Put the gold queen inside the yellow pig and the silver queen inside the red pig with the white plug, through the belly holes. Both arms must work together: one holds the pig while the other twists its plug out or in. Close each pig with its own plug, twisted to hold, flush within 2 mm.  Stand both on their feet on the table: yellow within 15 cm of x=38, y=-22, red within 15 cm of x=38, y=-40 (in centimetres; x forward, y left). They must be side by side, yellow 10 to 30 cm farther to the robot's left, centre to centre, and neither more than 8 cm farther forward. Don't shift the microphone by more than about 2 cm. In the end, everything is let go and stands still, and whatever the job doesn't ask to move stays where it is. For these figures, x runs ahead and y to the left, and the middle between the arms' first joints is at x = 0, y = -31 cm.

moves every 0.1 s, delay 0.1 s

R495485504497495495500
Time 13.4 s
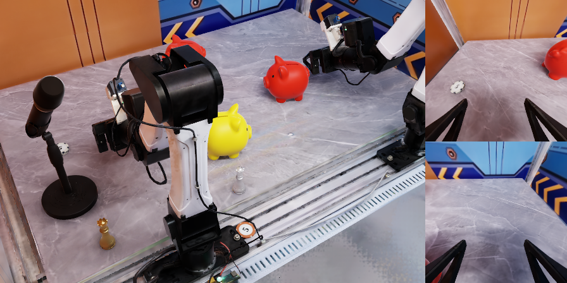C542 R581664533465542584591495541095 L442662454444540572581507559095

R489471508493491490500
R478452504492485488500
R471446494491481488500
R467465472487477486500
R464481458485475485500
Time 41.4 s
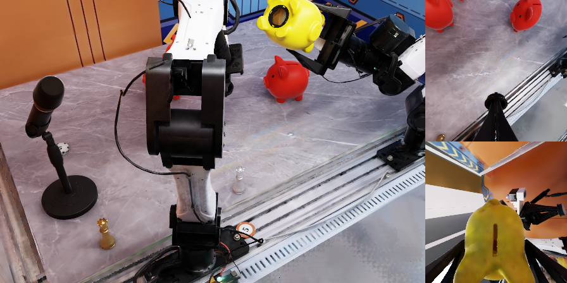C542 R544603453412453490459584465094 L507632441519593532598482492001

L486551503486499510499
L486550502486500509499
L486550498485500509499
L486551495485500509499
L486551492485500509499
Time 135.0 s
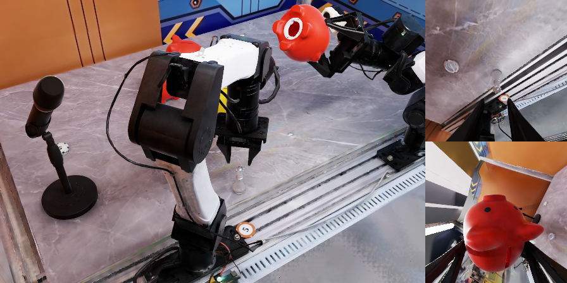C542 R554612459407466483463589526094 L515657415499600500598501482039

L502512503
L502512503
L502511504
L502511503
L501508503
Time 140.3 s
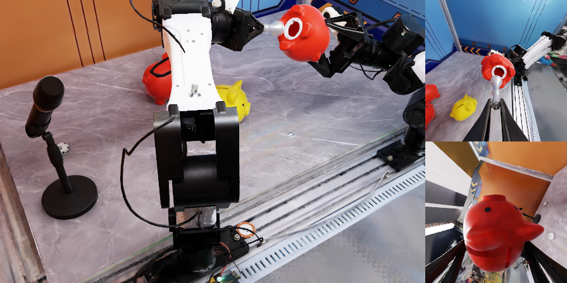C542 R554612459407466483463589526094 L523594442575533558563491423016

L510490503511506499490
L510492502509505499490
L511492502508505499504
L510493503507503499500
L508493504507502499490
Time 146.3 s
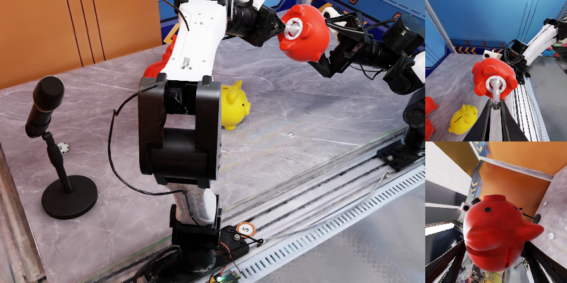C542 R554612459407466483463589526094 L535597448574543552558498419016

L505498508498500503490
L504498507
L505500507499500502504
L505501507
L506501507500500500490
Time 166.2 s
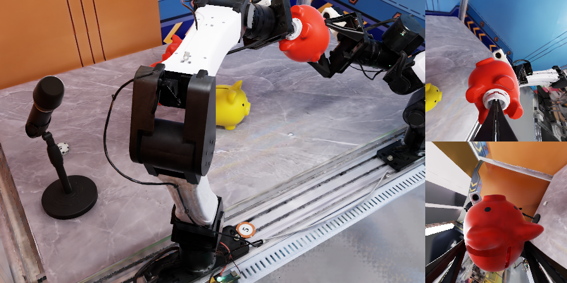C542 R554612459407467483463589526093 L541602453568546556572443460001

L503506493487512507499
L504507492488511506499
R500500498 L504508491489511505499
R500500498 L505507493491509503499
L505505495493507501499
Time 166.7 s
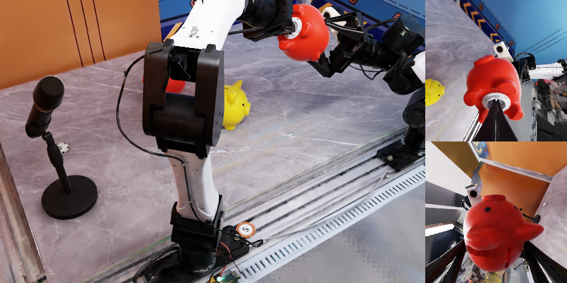C542 R554612459407466484463589526093 L542602454568557545573444460001

L504504496495505500499
L505504498496505499499
L505504498496504499499
L504504499496504499499
L503503499497503499499
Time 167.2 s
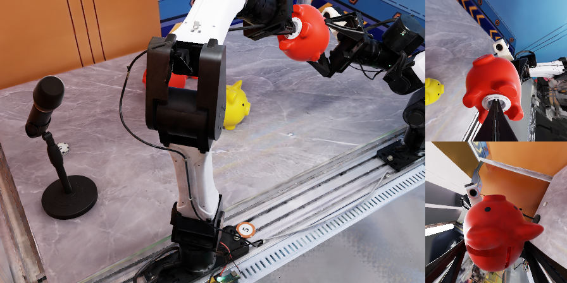C542 R554612459407466484463589526093 L542602454569558543573444460001

L503503499497503499499
L503504498497503499499
L503504498497503499499
L503503498497503500499
L503503498498503500499
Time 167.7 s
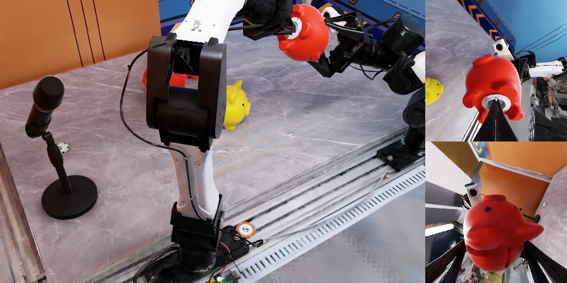C542 R554612460407466484463589526093 L542602455569559542572443460001

L503503498
L503503498
L503503498
L503503498498502500514
L503503498498502500506
L503503498511512507500
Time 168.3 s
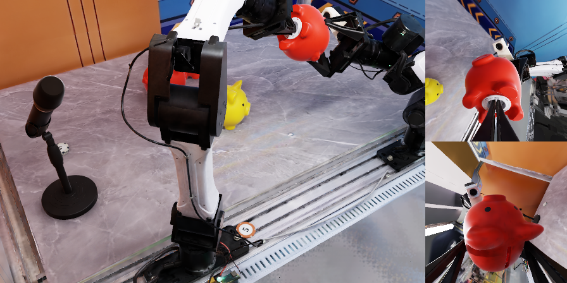C542 R554612460407466484463589526093 L542603455570559541572443460009

L503503498525522515500
L502503498536530521500
L502503498541535524500
L502503498544537526500
L502503498546538526500
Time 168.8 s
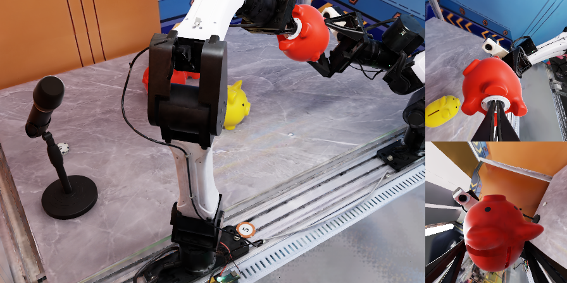C542 R554613459407466484463589526093 L543602454570559541561480423004

L502503498546539527500
L502503498546539527500
L502503498538532522500
L502503498530526517500
L502503498519516511500
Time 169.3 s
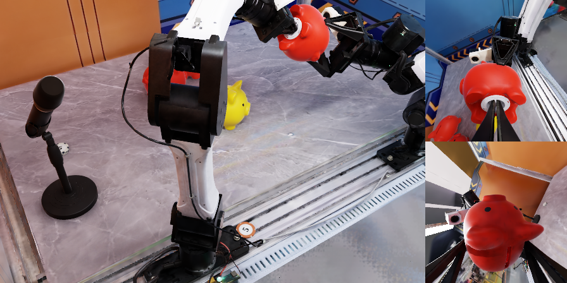C542 R554612459407466484463589527093 L543602454570559541519539410004

L502503498511510506500
L502503498505505503500
L503503498502503501500
L502503498
L502503498
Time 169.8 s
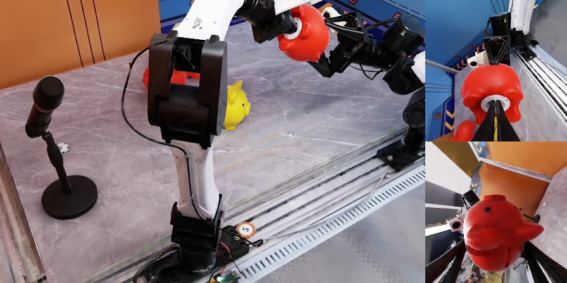C542 R554612459407466484463589527093 L543602454570559541512546412004

L502503498
L502503498
L502502498499501500505
L502502498499501500505
L497498496
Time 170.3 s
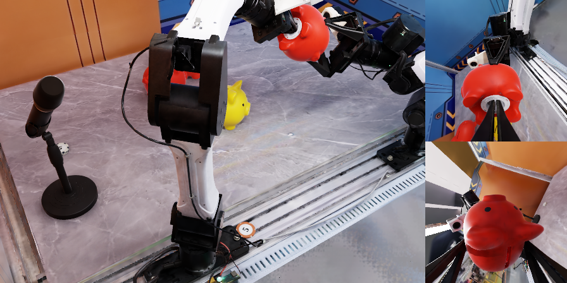C542 R554612460407466484463589527093 L543602454570559541512547412006

L493495493
L483486487
L473478482
L471474481
R494513508502502492490 L479480484
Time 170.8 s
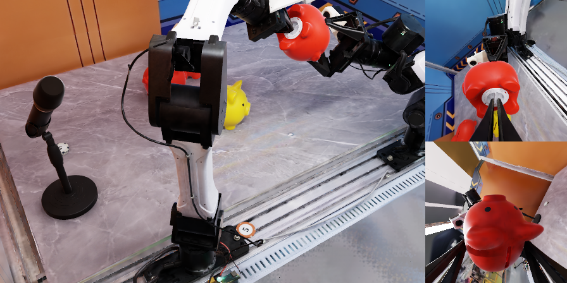C542 R554612459408466483462589527093 L538598452571559540511546412007

R487526514505503485490 L490488485
R483536518507502478490 L494493488
R482546521508502474490 L494491491
R485551521508501471490 L494490493
R489554519508500470490 L494490493
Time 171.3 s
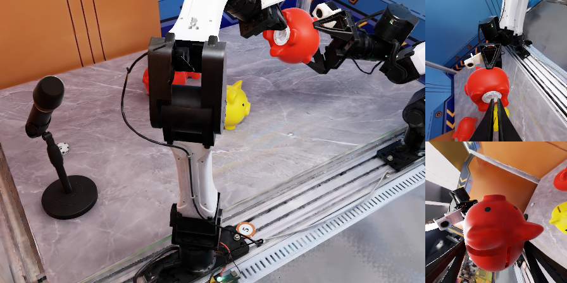C542 R549618465403485483479590539093 L537598449571560537509544411007

R495552517509499470490 L495490494
R499551515510498470490 L496492495
R503548513511498471490 L498494498
R505546510512497471490
R507543508512498472490
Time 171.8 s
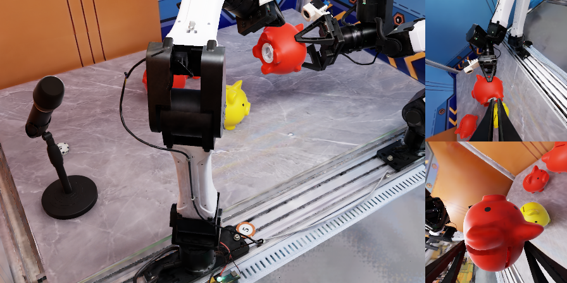C542 R547627473403516485505584555093 L536595448571559539511546412007

R508540508512498472490 L500502501
R510539509512499472490 L500502501
R511538509512499472490 L500502501
R512537509512500471490 L500502501
R513536508512499471490 L500502501
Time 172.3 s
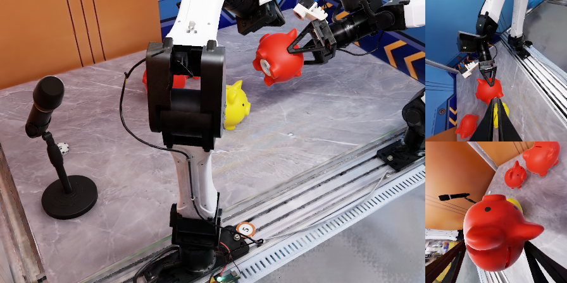C542 R548634478411545490526567570093 L536595448571559539511546412007

R514535508511499470490 L500502501
R515534509511499470490 L500502501
R516533509510499470490 L500502501
R517531509510500470490
R518530510510500470490 L500502501
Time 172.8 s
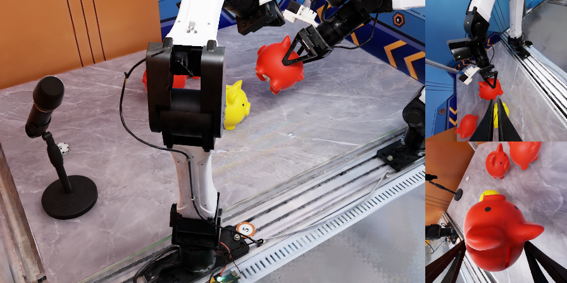C542 R549640482429570499541543580093 L536595448571559539511546412007

R518528511510500470490
R519526512510501470490
R520525512510501470490 L500502501
R520523512510501470490
R520522513511501470490
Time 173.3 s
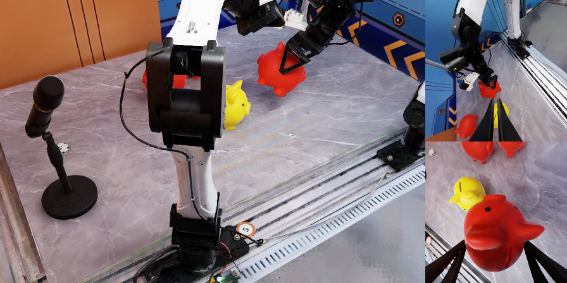C542 R550644487452587511548516586093 L536595448571559539511546412007

R519520514512502470490
R520519514512502469490
R519517515513503470490
R519515515514503470490
R519517515516503471490
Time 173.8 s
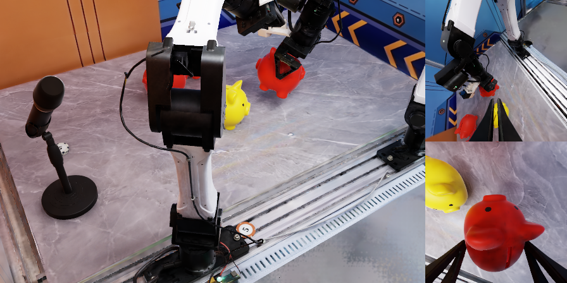C542 R548647492478594526547487587093 L536595448571559539511546412007

R518518515516503472490
R519516512512503477490
R520516509508504483490
R520515506504504488490
R519516503502504490490
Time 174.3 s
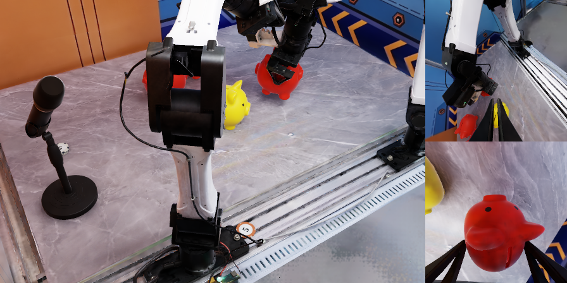C542 R548651496493592539542467584093 L536595448571559539511546412007

R518519501501504490490
R518523500501504490490
R519525500500504490490
R518525499500504490490
R518521499500504491490
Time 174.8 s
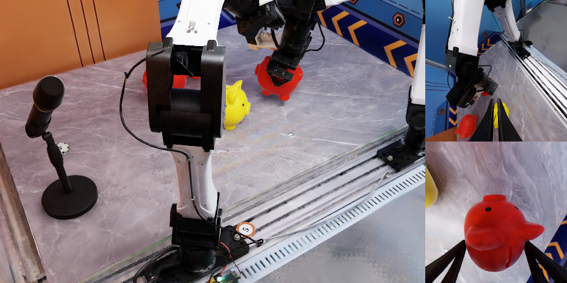C542 R548653496494591540543466584093 L536595448571559539511546412007

R517517499500503491490
R518515499500503491490
R518514499500503491490
R519515499499503491490
R519515498499503490490
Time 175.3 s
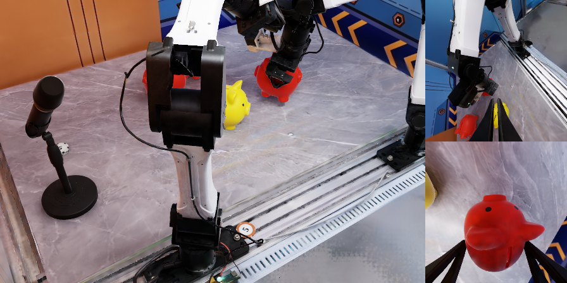C542 R548654497495591541543465583093 L536595448571559539511546412007

R517513498499503491490
R513508499499503493490
R509503499500502496490
R505500500
R502500500
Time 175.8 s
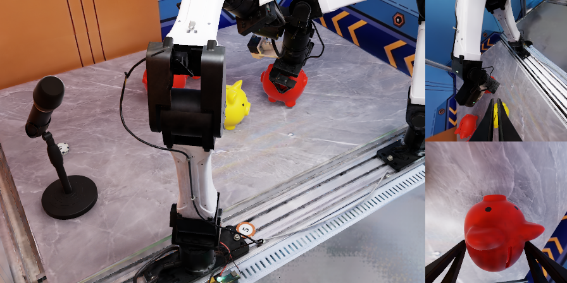C542 R552658496502591541543462582093 L536595448571559539511546412007

hold
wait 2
R499502500
R500505500
R499508500
R499509500
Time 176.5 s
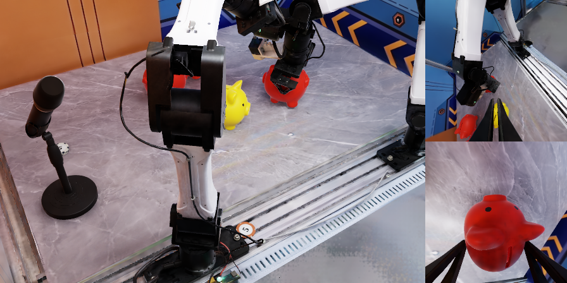C542 R553659496504591540542462582093 L536595448571559539511546412007

R496508501
R495509501
R496511501
R500500500500500500490
R500500500
